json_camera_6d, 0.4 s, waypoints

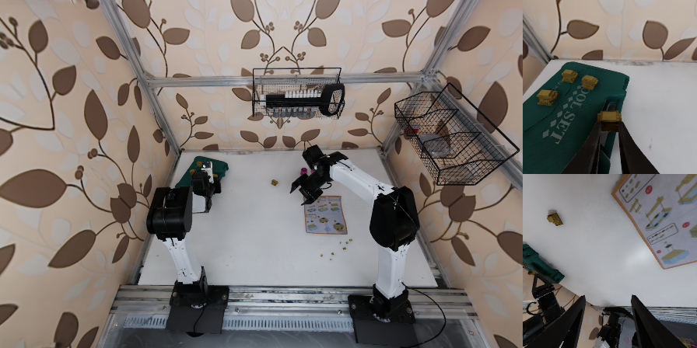R 147 93 884, -40 56 73, 64 74 -22, 61. L -226 23 1030, 3 -38 92, 100 -2 -4, 24. Camera 881, -4 -63 -78
{"right": {"position": [0.147, 0.093, 0.884], "rotation": [0.661, -0.377, 0.648, 0.637, 0.739, -0.220], "gripper": 0.061}, "left": {"position": [-0.226, 0.023, 1.030], "rotation": [-0.033, -0.924, -0.382, 0.999, -0.019, -0.040], "gripper": 0.024}}

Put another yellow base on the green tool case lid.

{"right": {"position": [0.147, 0.093, 0.884], "rotation": [0.661, -0.378, 0.649, 0.637, 0.739, -0.220], "gripper": 0.060}, "left": {"position": [-0.269, 0.002, 1.036], "rotation": [0.048, -0.909, -0.414, 0.980, 0.123, -0.157], "gripper": 0.000}}
